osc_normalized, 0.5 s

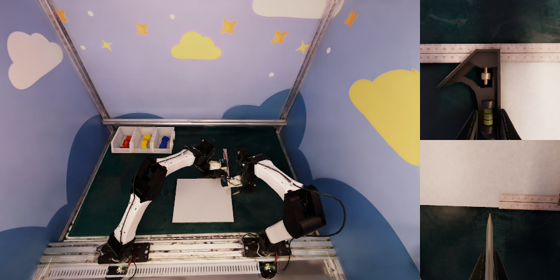R 233 -217 83, 1 10 -99, 100 0 1, 7. L 353 -91 31, -1 -51 -86, -100 2 -1, 27. Camera -156 -26 891, 67 -5 -74, -4 -100 3

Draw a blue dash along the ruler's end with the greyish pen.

[0.013, 0.099, -0.028, 0.002, 0.011, -0.006, 1.00, 0.000, 0.000, 0.000, 0.000, 0.000, 0.000, 1.00]
